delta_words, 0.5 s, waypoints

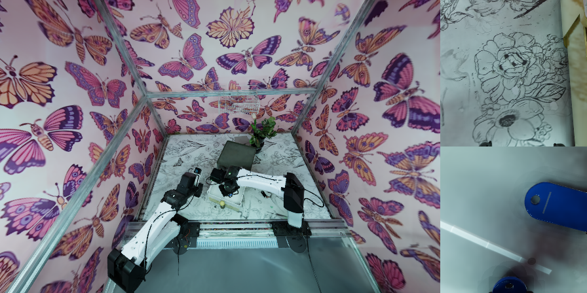R 29 777 295, -2 99 13, 88 -4 47, 20. L -147 756 324, 23 77 59, 93 0 -36, 38. Camera 877, -2 77 63, 100 3 0

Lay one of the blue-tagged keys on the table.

R right 46 up 92 near 3 tipaway 10 ccw 8 tipleft 4 close 5 L right 9 up 15 near 1 cw 9 tipleft 2 close 1
